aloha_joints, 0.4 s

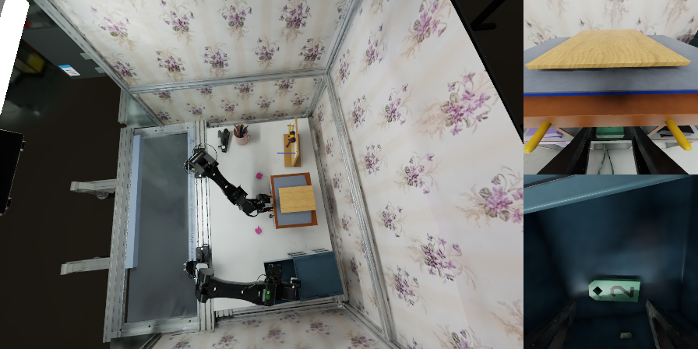R joints -13 111 108 -77 -3 -5, 393 -379 191, 19 1 -98, -12 -99 -3, 87. L joints -49 120 68 25 -45 -20, 428 -14 115, 94 -2 -33, -3 -100 0, 48. Camera 352 -168 1279, 3 27 -96, 99 -11 0
[-0.863, 2.097, 1.181, 0.432, -0.778, -0.344, 0.54, -0.220, 1.934, 1.878, -1.345, -0.045, -0.082, 0.97]

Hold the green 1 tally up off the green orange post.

[-0.863, 2.099, 1.183, 0.425, -0.778, -0.344, 0.25, -0.220, 1.934, 1.878, -1.345, -0.045, -0.082, 0.98]
